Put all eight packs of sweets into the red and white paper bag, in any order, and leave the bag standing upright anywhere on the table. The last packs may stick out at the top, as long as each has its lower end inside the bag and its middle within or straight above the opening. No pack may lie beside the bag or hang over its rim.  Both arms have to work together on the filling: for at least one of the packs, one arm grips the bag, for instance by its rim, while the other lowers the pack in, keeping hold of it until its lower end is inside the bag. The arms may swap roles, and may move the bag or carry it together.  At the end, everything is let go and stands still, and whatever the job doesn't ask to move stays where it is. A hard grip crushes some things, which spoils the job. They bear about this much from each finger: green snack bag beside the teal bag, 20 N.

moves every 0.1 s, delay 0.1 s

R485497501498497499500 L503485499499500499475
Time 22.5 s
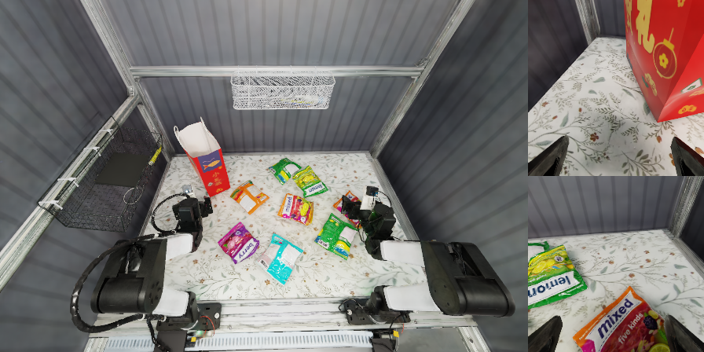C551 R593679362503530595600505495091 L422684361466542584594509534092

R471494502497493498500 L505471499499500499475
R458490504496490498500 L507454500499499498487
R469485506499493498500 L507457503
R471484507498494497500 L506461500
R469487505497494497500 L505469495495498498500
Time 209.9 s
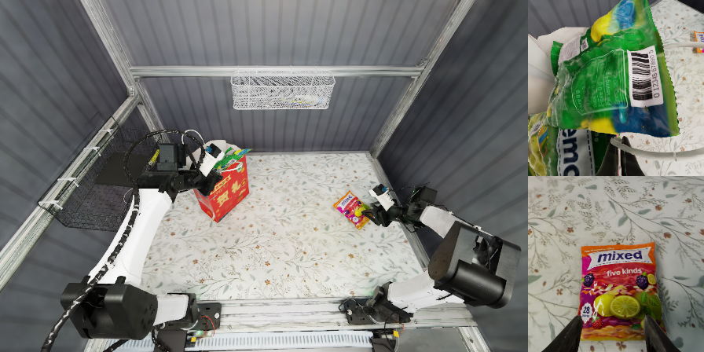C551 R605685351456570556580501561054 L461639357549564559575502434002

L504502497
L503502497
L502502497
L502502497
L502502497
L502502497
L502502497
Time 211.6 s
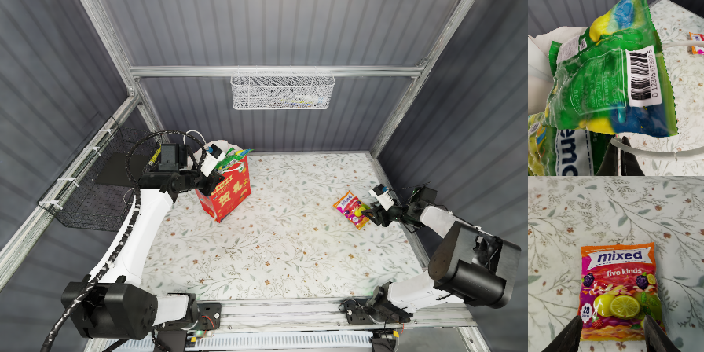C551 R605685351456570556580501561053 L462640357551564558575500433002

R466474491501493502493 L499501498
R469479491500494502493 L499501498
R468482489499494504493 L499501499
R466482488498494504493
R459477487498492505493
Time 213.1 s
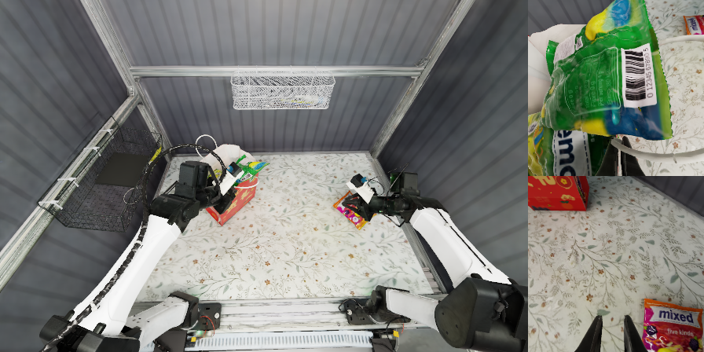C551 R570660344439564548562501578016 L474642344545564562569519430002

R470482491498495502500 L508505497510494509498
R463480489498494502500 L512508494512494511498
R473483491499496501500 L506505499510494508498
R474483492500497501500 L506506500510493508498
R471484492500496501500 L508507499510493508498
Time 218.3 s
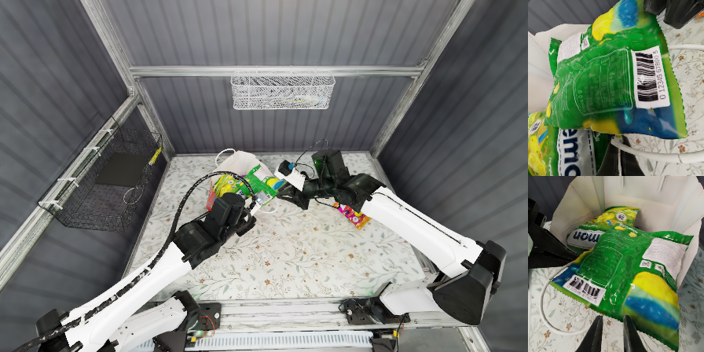C551 R509638339422557526532501595016 L486648333532558575563545437002

R493501505 L496499508503497502498
R493503506 L496499508503497502498
R492505507 L496499508503497502498
R491506508 L496499507502497501498
R490508509 L496499507502498501498
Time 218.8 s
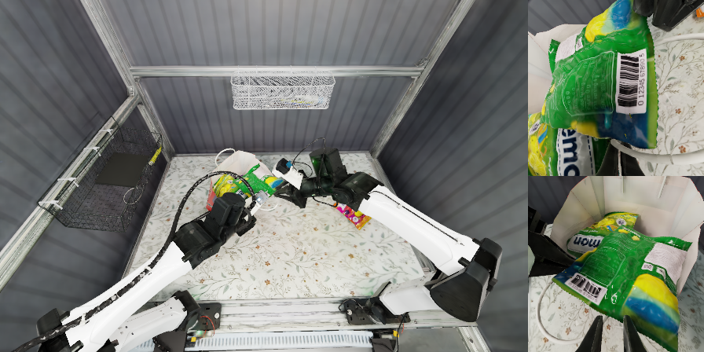C551 R507637339421556526532501595016 L486648334532558575564545438002

R491510509 L496499507502498501498
R494508506 L496499507502498502498
R495502505 L496499507503497502498
R494498506 L496499507503497502498
R493498507 L496499507502497501498
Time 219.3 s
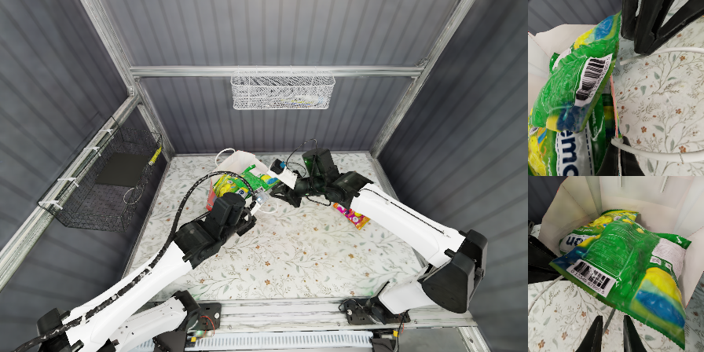C551 R504640342422557526532501595016 L486648334532558575564545438002

R492500507 L496499506502498501498
R493501506 L496499506502498502499
R493501506 L496499506502498502498
R494501506 L496499507503497502498
R493501507 L496499507502497502498
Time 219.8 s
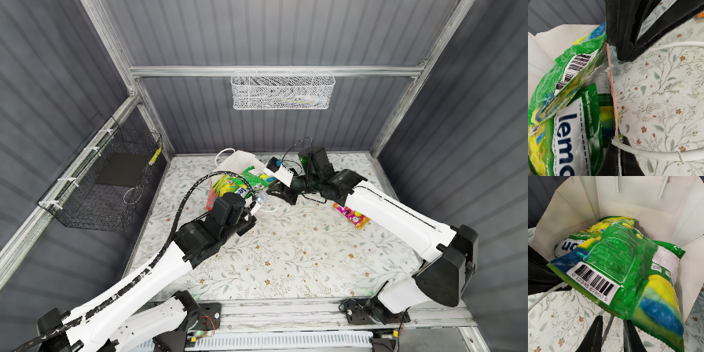C551 R501640344422557526532501595016 L486648334532558575564545438002

R493501507 L496499506502498501499
R493501506 L496499506502498502498
R493500506 L496499506502498502498
R493500507 L496499506502498502498
R493500508 L496499506502498502498
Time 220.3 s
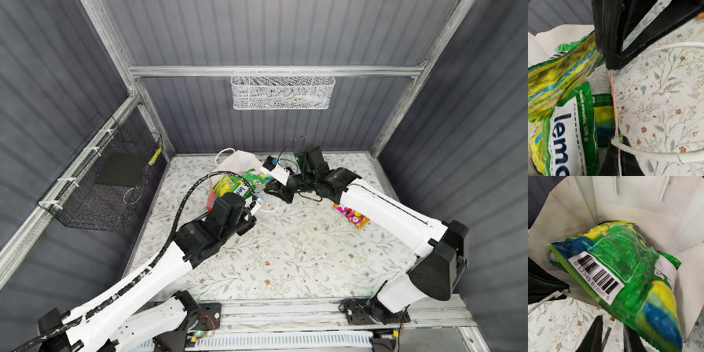C551 R498641346422557526532501595016 L486648334532558575564545438002

R493501508 L496499506502498502498
R494502507 L496499506502497502499
R493502506 L495499506502497502499
R493502506 L496499506502498502499
R492502507 L496499506502498502498
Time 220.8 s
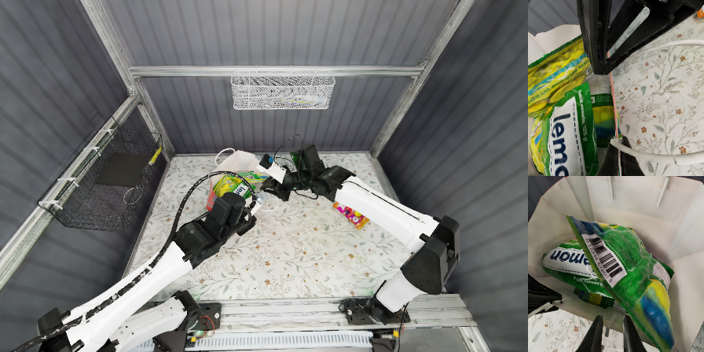C551 R496641348422557526532501595016 L486648334532558575564545438002

R493502507 L496499506502498502498
R494502506 L496499506502498502499
R494502506 L496499506502498502499
R493501507 L496499506502498502499
R492502507 L496499506502498502499
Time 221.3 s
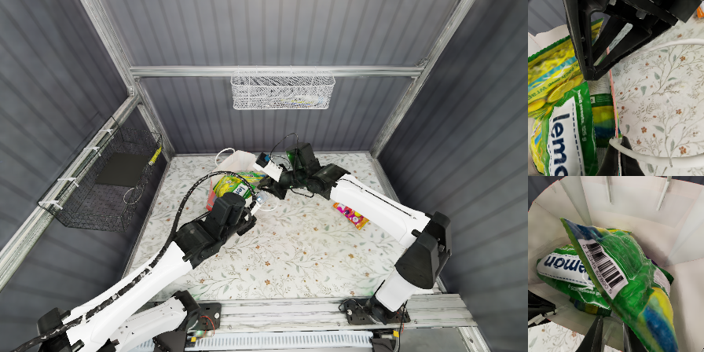C551 R493642350422557526532501595016 L486648334532558575564545438002

R492503508 L496499506502498502499
R494503507 L495499506502498502498
R496502505 L495499506502498502499
R498502503 L495499506502497502499
R499501502 L495499506502497502499
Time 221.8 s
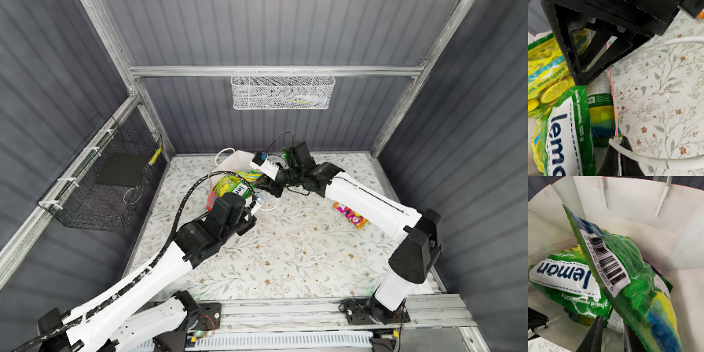C551 R491642352422557526532501595016 L486648334532558575564545438002

R500501502 L495499506502498502499
R500501502 L496499506502498502499
R500501502 L496499506502498502499
R500501502 L495499506502498502499
R500501502 L496499506502498502499
L495499506502498502499
L495499506502498502498
L495499506502498502499
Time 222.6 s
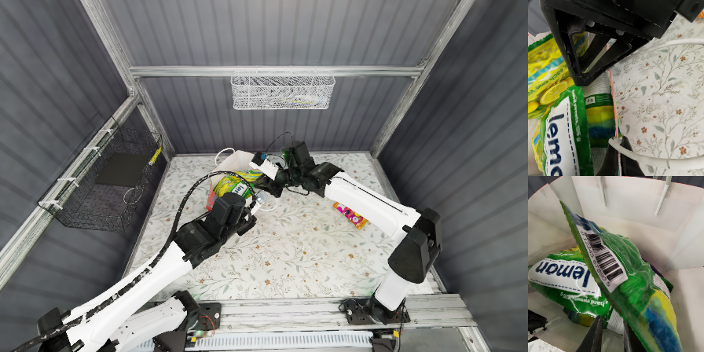C551 R491643352422557526532501595016 L486648334532558575564545438002

L496499506502498502499
L496499506502498502499
R510494497500500501540 L496499505502498502498
R519487494500500501540 L496499505502498502499
R535477488500500500529 L496499505502498502498
R550467480500500500509 L496499505502498502499
R558472477500501500505 L496499505502498502498
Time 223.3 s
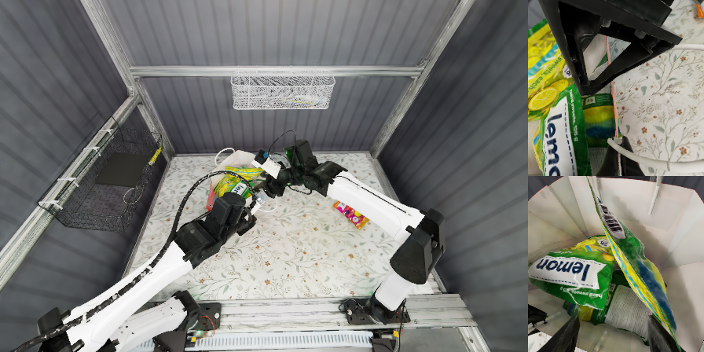C551 R494640352422557528534501594061 L486648334532558575564545438002

R557484477499501499500 L496499505502498502499
R552500478497500498500 L496499505502498502498
R548514482495501496500 L496499505502498502498
R547519484495502496500 L496499505502498502498
R547518484496502497500 L496499505502498502498
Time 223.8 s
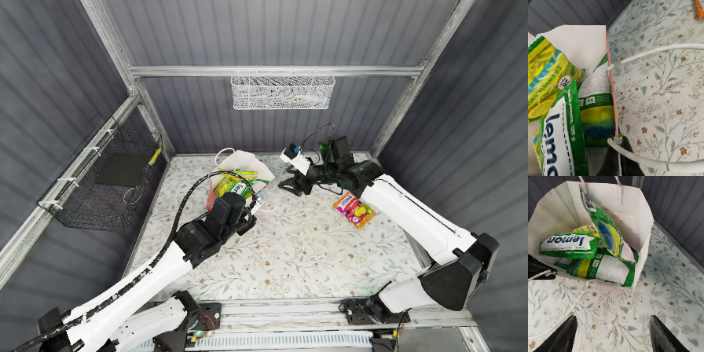C551 R515634350425556534541501591063 L486648334532558575564545438002

R534511484 L496499505502498502498
R533509484498500499500 L496499505502498502498
R535511484498500498500 L496499505502498502498
R542516483498502498500 L496499505502498502498
R534512485 L496499505502498502498
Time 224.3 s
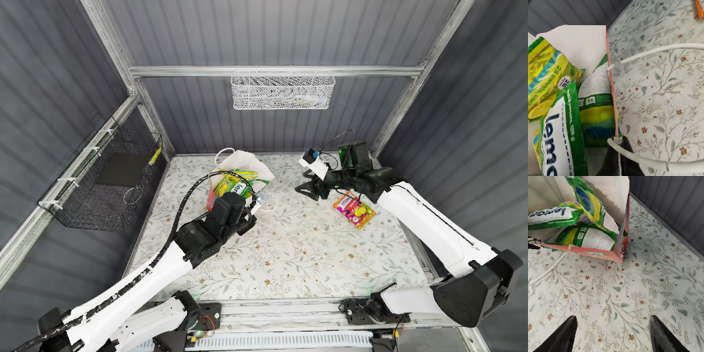C551 R530638350429559538548501588063 L486648334532558575564545438002

R532513484498501499500 L496499505
R532515485498500499500 L496499505502498502498
R538520484497501499500 L496499505
R530516486 L496499505
R528516485498500499500 L496499505502498501498
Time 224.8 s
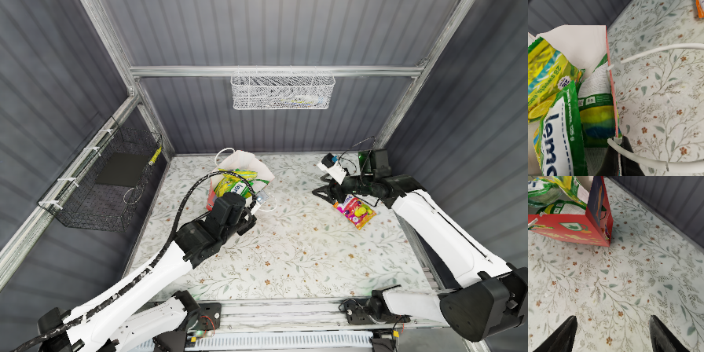C551 R544643350433561543555501584063 L486648334532558575564545438002

R529518485498500499500 L496499505
R535523484497501499500 L496499505
R527518485 L496499505
R524519485498500500500 L496499505
R525521485498500500500 L496499505
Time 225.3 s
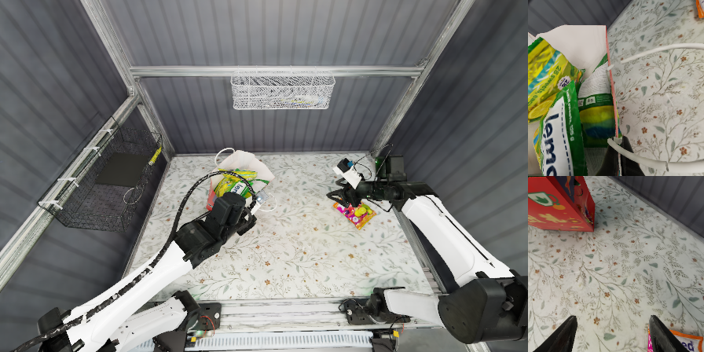C551 R559650351439563547562501578063 L486648334532558575564545438002

R530524486498501500500 L496499505
R523518488 L496499505
R521519489499500500500 L496499505
R522522490499500501500 L496499505
R527528491498501501500 L496499505
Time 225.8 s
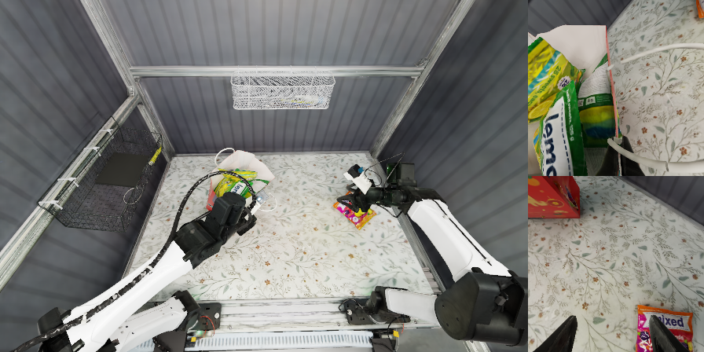C551 R571657350443566550567501574063 L486648334532558575564545438002

R520523492 L496499505
R518525492498500501500 L496499505
R520527493499500501500 L496499505
R526531493498502501500 L496499505502498502498
R520526493 L496499505
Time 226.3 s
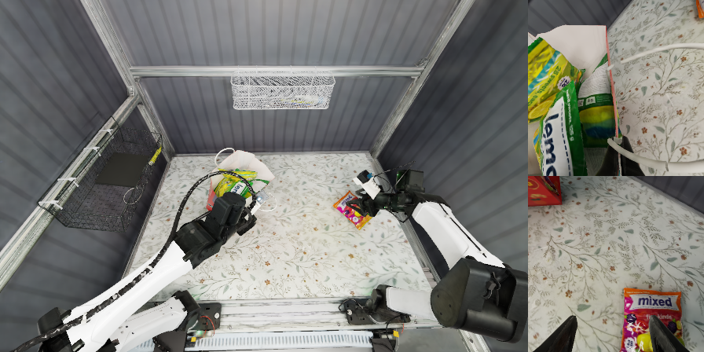C551 R583666351448567553572501569063 L486648334532558575564545438002

R518525493499500501500 L496499505
R519525494500500501500 L496499505
R523529494499501501500 L496499505
R518525493 L496499504
R512521493499500502500 L496499505
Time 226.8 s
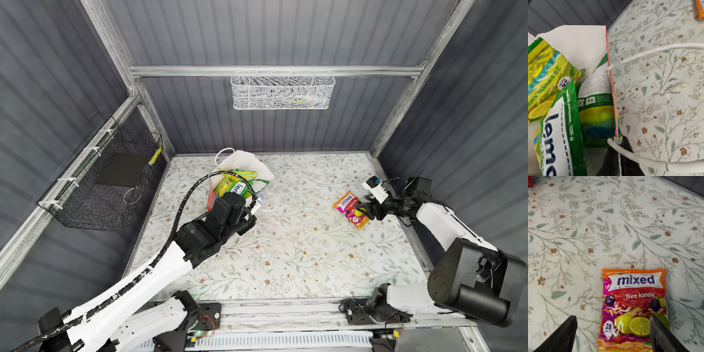C551 R595675352454569556577500564063 L486648334532558575564545438002

R509518492499499502500 L496499505
R507518492499500503500 L496499504
R507518491498500503500 L496499504
R503515490498499503500 L496499504
R501513490498498503500 L496499504
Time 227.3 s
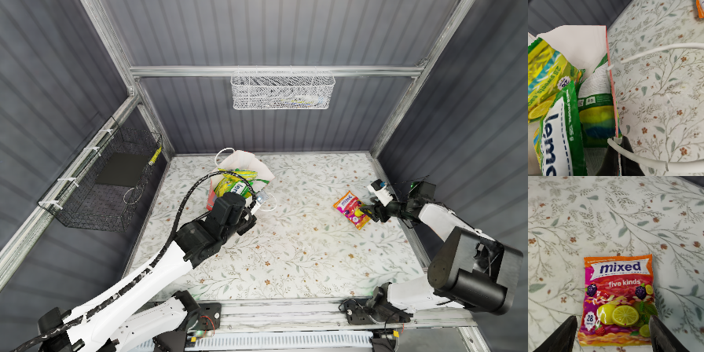C551 R602681353457570558580498561063 L486648334531558575564545438002

R499512490498498503500 L496499504
R499512490498499504500 L496499504
R499511490498499504500 L496499504
R499512490498499504500 L496499504
R496510489498498504500 L496499504
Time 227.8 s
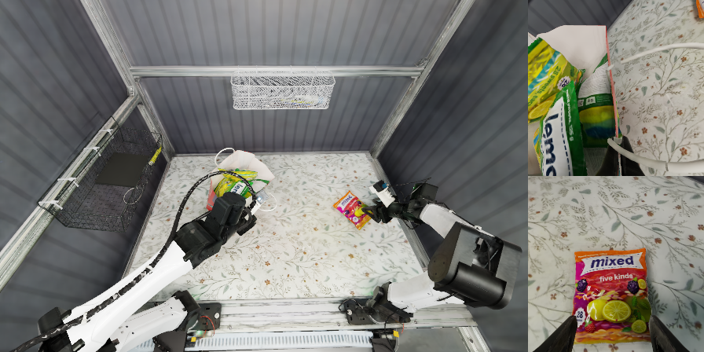C551 R606683354459570558581498559063 L486648334531558575564545438002

R493508489498498504500 L496499504
R492507489498498504500 L496499504
R491507488498498504500 L496499504
R491507488498498505500 L496499504
R491507488497498505500 L496499504
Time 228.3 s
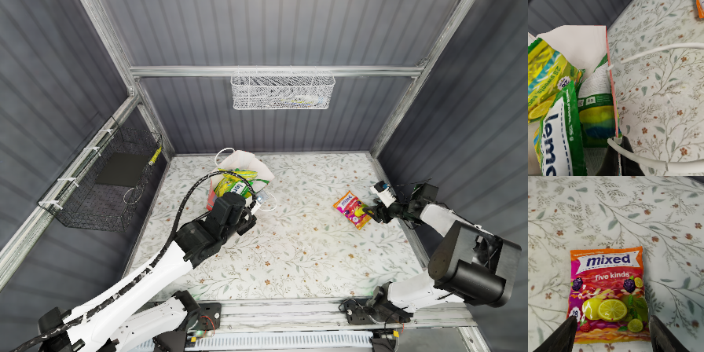C551 R607684354459570559581497559063 L486648334531558575564545438002

R492504490498498504500 L496499504
R494501493499498503500 L496499504
R495501494 L496499504
R497500497 L496499504
R499499499 L496499504
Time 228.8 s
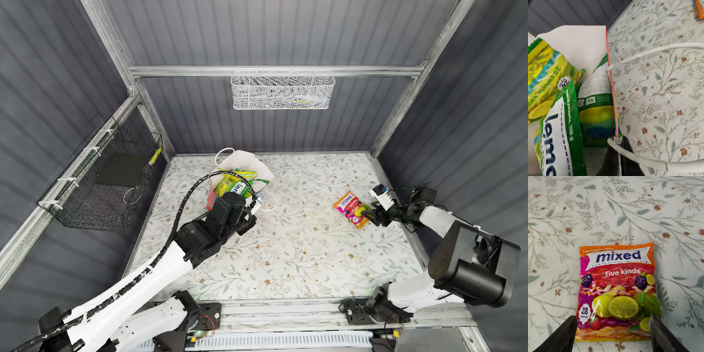C551 R605686351456570557580501560063 L486648334531558575564545438002

L496499504
L496499504
L496499504
L496499504
L496499504
L496499504
L496499504
L496499504
L496499504
L496499504
L496499504
L496499504
L496499504
L496499504
R498511506 L496499504
R497521511 L496499504
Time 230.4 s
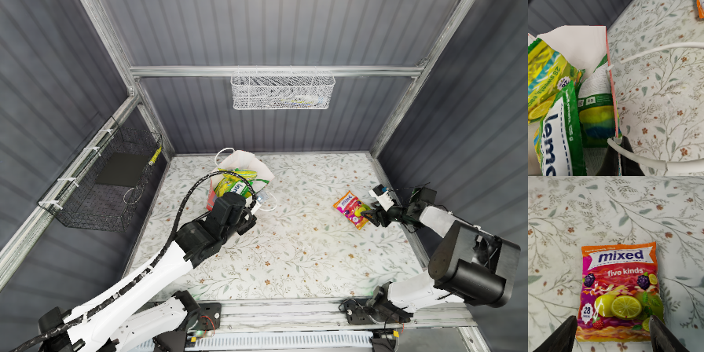C551 R604686351455569556579502561063 L486648334531558575564546438002

R496529514 L496499504
R495528509 L496499504
R495527507497502501500 L496499504
R497524507 L496499504
R497526506 L496499504
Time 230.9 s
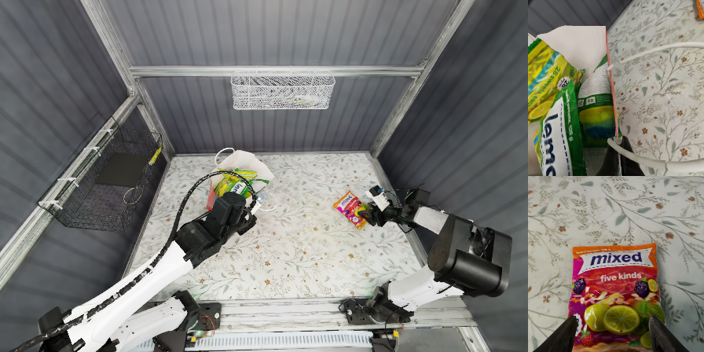C551 R604691354455568558579500561063 L486648334531558575564546438002

R497527504497501500500 L496499504
R497522502497501500500 L496499504
R498519502 L496499503
R497520501497501500500 L496499503
R496522500496501500500 L496499504
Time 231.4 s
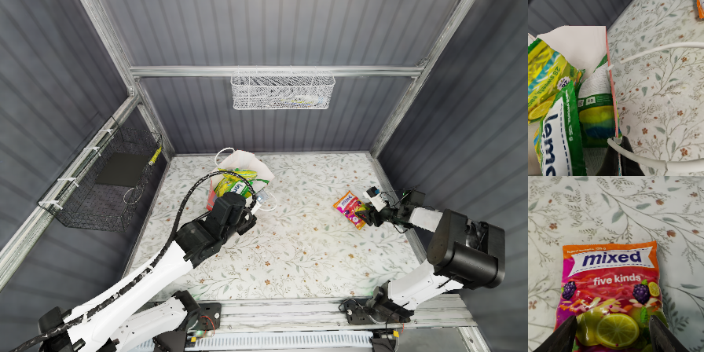C551 R604695357456568559580499560063 L486648334531558575564546438002

R496524499496501500500 L496499503
R496523499496501500500 L496499504
R497519498496501500500 L496499503
R497515498496501500500 L496499503
R497514498497501500500 L496499503
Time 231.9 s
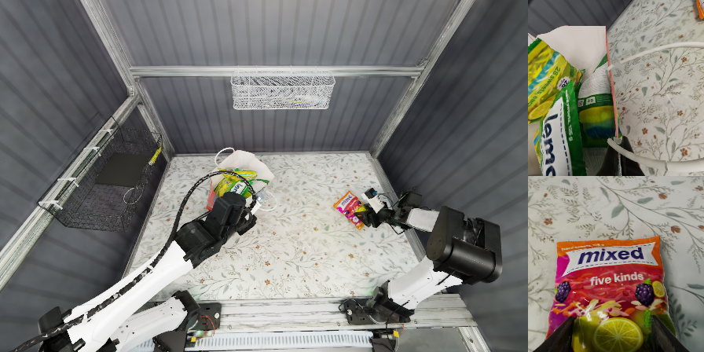C551 R603698357456568559580499560063 L486648334531558575564546438002

R497514498496501500500 L496499504
R497514498496501500500 L496499503
R497511498496501500500 L496499503
R499507498 L496499503
R500503499 L496499503
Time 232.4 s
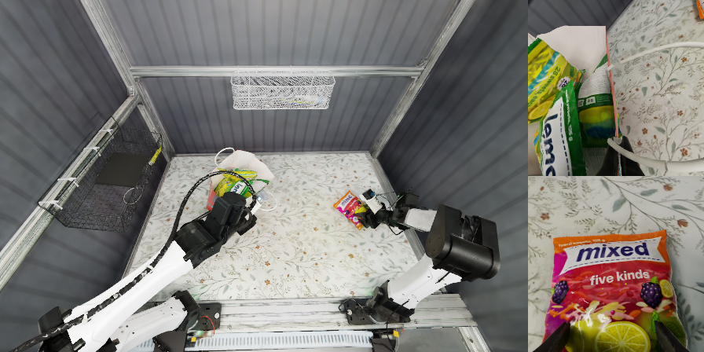C551 R603701357456570557580501560063 L486648334531558575564546438002

L496499503
L496499503
L496499503
R500501499500500501495 L496499503
R500501499500500501495 L496499503
R500500500500500501492 L496499503
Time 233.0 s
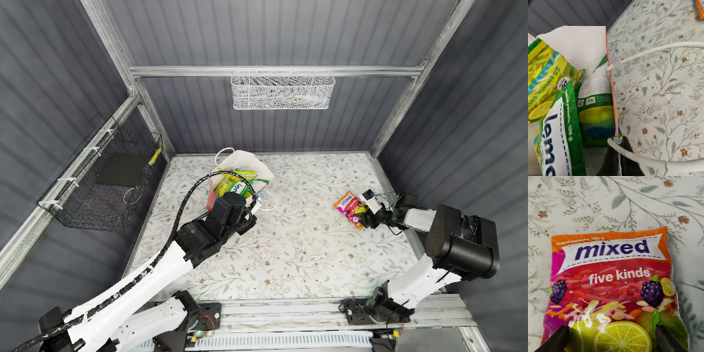C551 R603702356457570557580501559061 L486648334531558575564546438002

R500499500501500500492 L496499503
R500499500501500500492 L496499503
R500498500501500500492 L496499503
R500498500501500500492 L496499503
R500499500500500501492 L496499503
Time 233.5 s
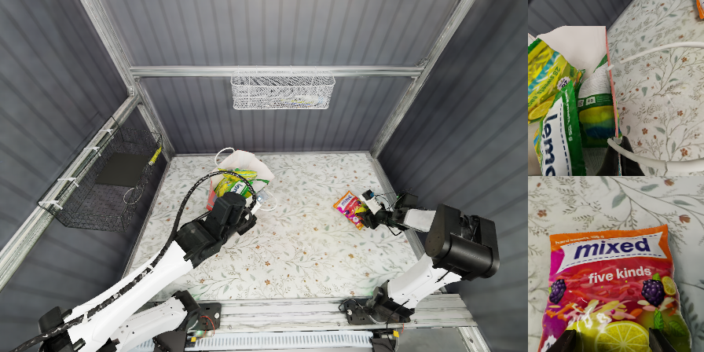C551 R603702356457570557580501559048 L486648334531558575564546438002

R500499500500500501492 L496499503
R500499499500500500492 L496499503
R500499499500500500492 L496499503
R500499499500500500495 L495499503
R500500499500500500495 L496499503
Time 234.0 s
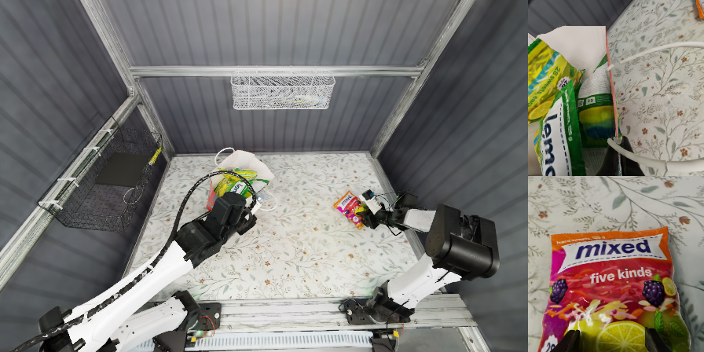C551 R603702357457570557580501560044 L486648334531558575564546438002

R500499499500500500506 L496499503
L495499503
L496499503
L496499503
L496499503
L496499503
L495499503
L495499503
R500491500 L497500502502499502499
R500483500 L498501501502499503498
R500469501 L500503499504499504498
R502455505 L503505496505499506498
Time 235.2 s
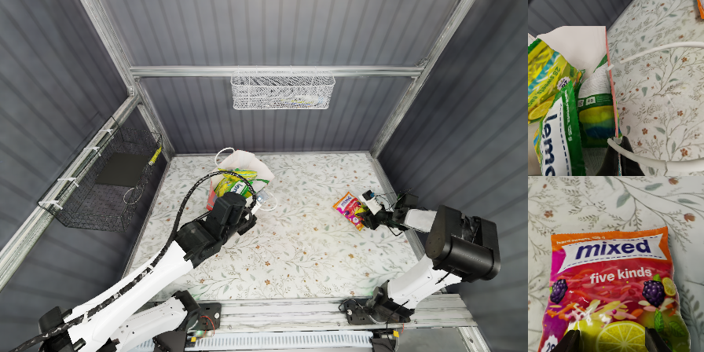C551 R602701355455571555580504560044 L486648334531557576564546439002

R505458509503500498500 L501505498505498505498
R504455510503499497500 L501505498505498505498
R501456506500499497500 L502505497505498505499
R499451504499498496500 L503506496505498506498
R498458505500498496500 L501504498504498505498
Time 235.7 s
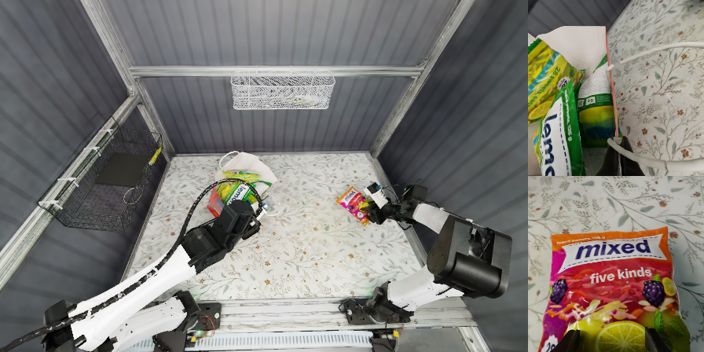C551 R602687355456572554580504559044 L489651332529555578561552440002

R489460501500497496500 L502505497504498505498
R481464495499497496500 L503506496505498505498
R476460493499497496500 L504508494506497507498
R483463498501499496500 L501506497505497505498
R483463499501500496500 L501506497505497505498
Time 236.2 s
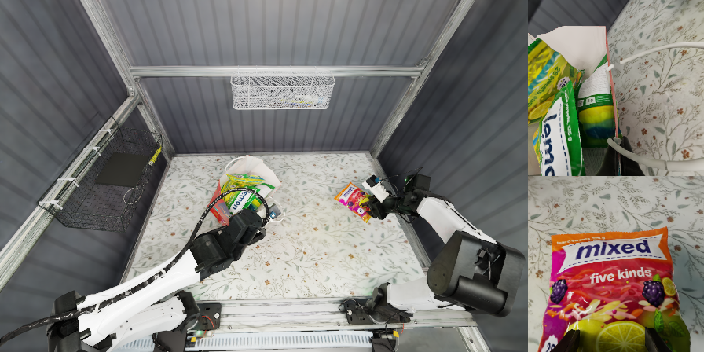C551 R596675352456575550578503563044 L492654329526553581558559443002

R480465496500500496500 L502506496505497505498
R474462494500500496500 L503508495506497506498
R481466497501500497500 L501506497505497505498
R482464498502501497500 L500505497505497504498
R480465497501501497500 L501506496505498505498
